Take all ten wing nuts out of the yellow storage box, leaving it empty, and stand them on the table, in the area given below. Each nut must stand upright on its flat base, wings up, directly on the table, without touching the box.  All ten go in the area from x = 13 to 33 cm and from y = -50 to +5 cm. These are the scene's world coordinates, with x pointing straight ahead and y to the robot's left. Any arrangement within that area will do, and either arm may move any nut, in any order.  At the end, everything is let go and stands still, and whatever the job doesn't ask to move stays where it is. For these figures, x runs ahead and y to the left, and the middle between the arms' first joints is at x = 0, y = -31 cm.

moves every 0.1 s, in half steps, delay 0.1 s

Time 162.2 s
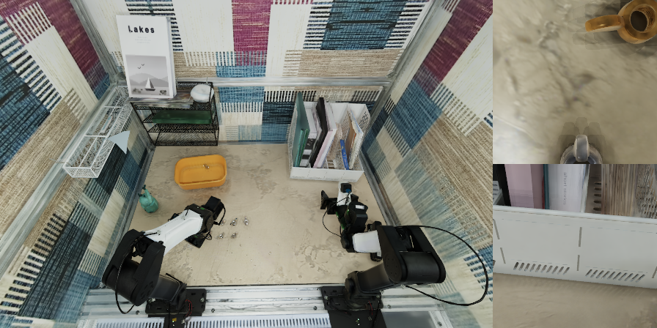C552 R591703370499524597600496502089 L447721327470594514541500591021

L516406549505502496500
L518406563503504497500
L518428573502508499500
L515454573498510501500
L513476570496510501500
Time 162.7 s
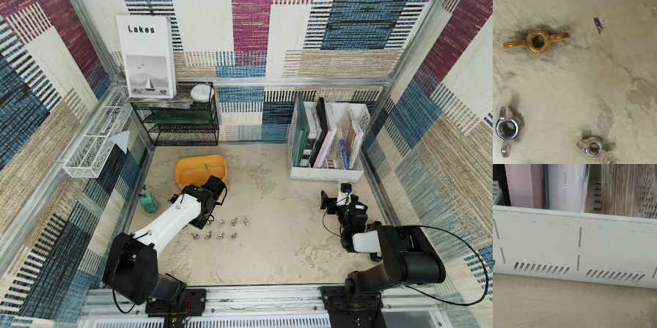C552 R591703370499524597600496502089 L452703340473594522542490590021

L512484575500512500500
L515484585503512497500
L517486591506512498500
L520490597507512497500
L519494600507512497500
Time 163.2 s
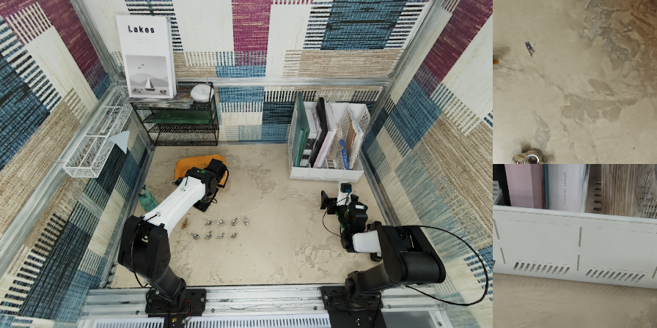C552 R591703370499524597600496502089 L454698355474593525545489588021

L518496604509512495500
L516500608510512497500
L513502608512512496500
L513502608512512496500
L511504609513512497500
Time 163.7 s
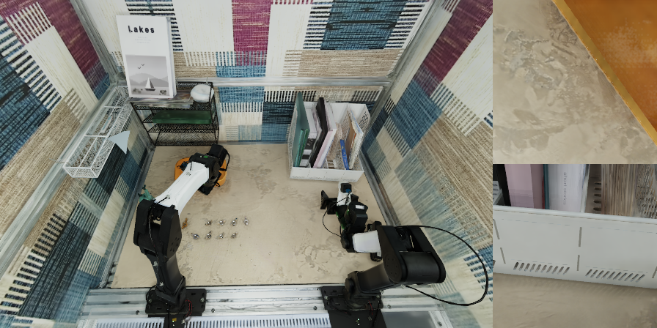C552 R591703370499524597600496502089 L455696372475592531549485586021

L510506611513514497500
L508508612513514497500
L503512611513514497500
L501514612513514497500
L500516611514514499500
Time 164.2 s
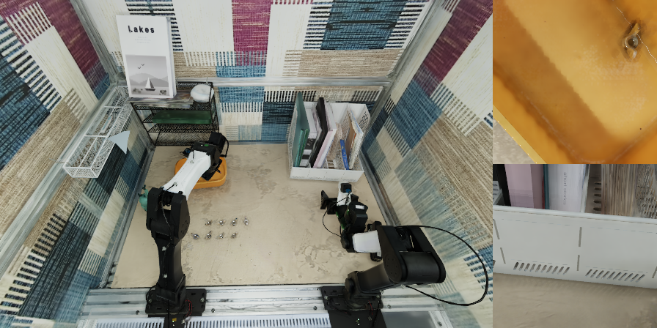C552 R591703370499524597600496502089 L454696390476589538553479582021

L499522609514514499500
L496526606514514499500
L495528599512514498500
L495534586510510497500
L500536572509510498500
